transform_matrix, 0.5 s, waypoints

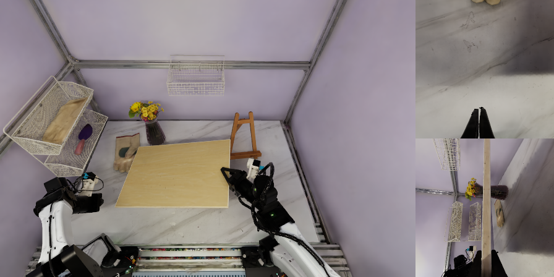R 253 -135 239, 74 65 -17, -2 -23 -97, 8. L 185 370 107, 42 -14 -90, 0 -99 16, 0. Camera -120 -61 902, 63 -1 -78, -1 -100 1
right matrix: 0.672 -0.023 0.740 0.253 -0.724 -0.232 0.650 -0.135 0.157 -0.972 -0.172 0.239; gripper: 0.008
left matrix: 0.908 0.000 0.420 0.185 0.066 -0.987 -0.144 0.370 0.415 0.158 -0.896 0.107; gripper: 0.000

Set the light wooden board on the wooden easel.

right matrix: 0.799 -0.115 0.591 0.312 -0.602 -0.141 0.786 -0.194 -0.008 -0.983 -0.182 0.244; gripper: 0.000
left matrix: 0.885 0.003 0.466 0.197 0.236 -0.865 -0.442 0.315 0.402 0.501 -0.766 0.136
